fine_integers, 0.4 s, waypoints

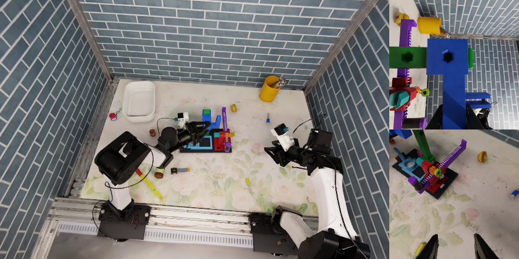R 267 -262 184, 55 49 -67, 66 -75 -1, 43. L 346 -3 180, 56 -82 5, 2 7 100, 24. Camera -107 35 911, 51 2 -86, 7 -100 2
26698,-26243,18437,-24628,-9264,-10875,4280,34644,-334,17969,14558,4928,4352,2424

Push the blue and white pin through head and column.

26686,-26226,18434,-24622,-9261,-10859,4268,34677,-241,17512,14514,4920,4326,2359
